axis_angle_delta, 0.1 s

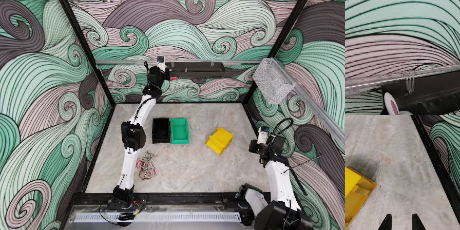R 265 -408 157, 71 -18 -68, -26 -97 -1, 24. L 668 101 406, 96 -27 9, -27 -96 0, 31. Camera -129 61 880, 64 0 -76, 0 -100 0

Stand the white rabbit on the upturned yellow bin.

right position: 0.0 0.0 0.0; rotation: 0.18 0.76 -0.62 0.1; gripper: 2.4
left position: -0.4 -0.1 2.5; rotation: -0.30 -0.95 -0.08 6.4; gripper: 1.9
